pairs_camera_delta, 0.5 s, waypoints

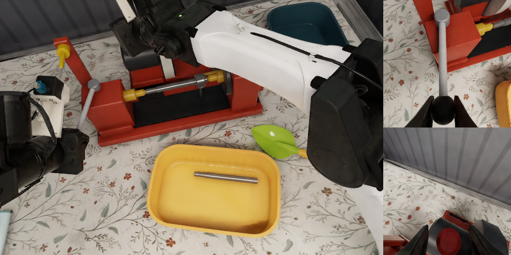R -125 -209 621, -49 -32 81, 78 -58 24, 54. L -211 23 554, 14 -19 97, 99 6 -13, 28. Camera 625, -8 -47 -88

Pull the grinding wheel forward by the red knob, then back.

R: position x=+4 y=+5 z=+2 rotation rx=-1.7 ry=+1.4 rz=-1.2 grip=-1 | L: position x=+0 y=+0 z=+0 grip=-6
